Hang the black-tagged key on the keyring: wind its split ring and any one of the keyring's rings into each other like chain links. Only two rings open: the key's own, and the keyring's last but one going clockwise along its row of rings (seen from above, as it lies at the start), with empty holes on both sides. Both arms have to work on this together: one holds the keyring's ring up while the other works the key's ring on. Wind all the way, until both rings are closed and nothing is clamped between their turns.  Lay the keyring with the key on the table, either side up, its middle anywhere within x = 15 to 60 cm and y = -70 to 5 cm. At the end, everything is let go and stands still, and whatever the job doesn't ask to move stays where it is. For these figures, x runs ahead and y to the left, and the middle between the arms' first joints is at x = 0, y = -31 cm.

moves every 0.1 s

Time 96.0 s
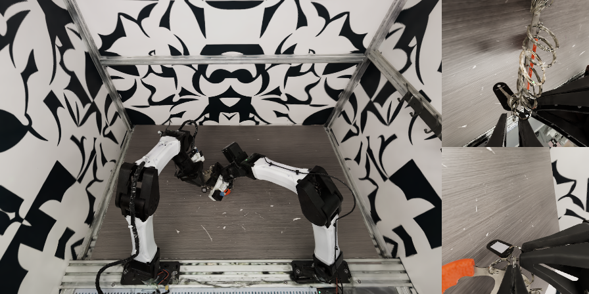C551 R489697360425565496436428528002 L485697359546584474586450491014

L502500498503501496500
L502501497503501497500
L502499498503500497500
L502499497503500498500
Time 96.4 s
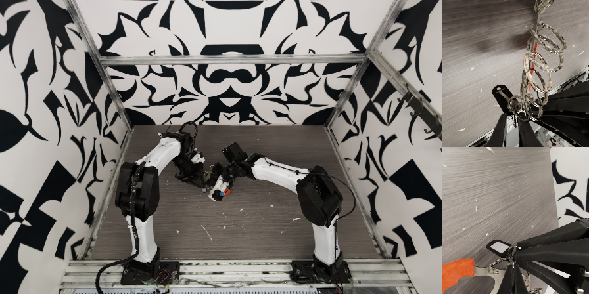C551 R489697360424565496436428528002 L485698358548584473585449491014

L501497498503500498500
L500496498503500499500
L500495499503500499500
L500495499503500499500
L500495499503500499500
L500495499503500499500
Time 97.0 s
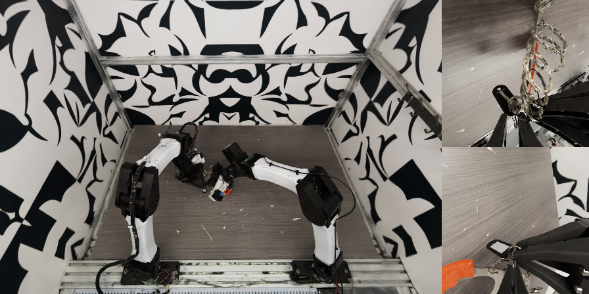C551 R490698360425566495436429528002 L485699358548584474585448491014

L500495499
L500496499
L500497498
L500499498
